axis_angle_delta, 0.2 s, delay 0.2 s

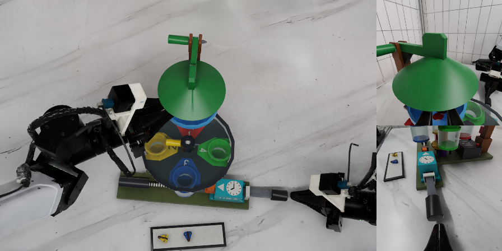R 198 -219 26, 26 88 -40, 96 -28 0, 0. L 309 38 212, 41 -91 1, -91 -41 -1, 15. Camera -10 16 853, 41 -1 -91, -1 -100 1

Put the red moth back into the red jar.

right position: 0.0 0.0 0.0
left gripper: 3.0
